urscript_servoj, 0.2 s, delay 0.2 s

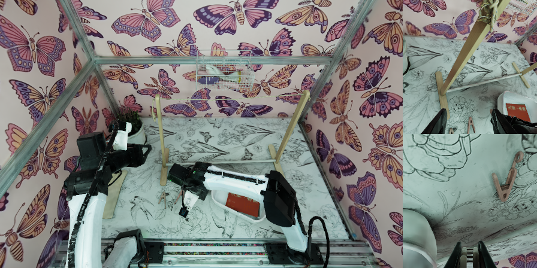R joints 66 121 102 -62 16 -89, 223 80 92, 31 2 -95, 41 90 15, 18. L joints 12 53 67 -49 34 -1, 274 267 326, 77 -42 -48, -27 -90 35, 49. Camera -117 57 865, 65 0 -76, 1 -100 0
servoj([1.1496, 2.1145, 1.7743, -1.0870, 0.2824, -1.5560]) # right
rq_move(207) # right
servoj([0.2034, 0.9315, 1.1654, -0.8637, 0.5952, -0.0090]) # left
rq_move(118) # left

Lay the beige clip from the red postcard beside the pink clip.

servoj([1.1928, 2.3958, 1.9928, -1.1966, 0.3356, -1.5150]) # right
rq_move(217) # right
servoj([0.2047, 0.9088, 1.1709, -0.8465, 0.6333, 0.0146]) # left
rq_move(116) # left
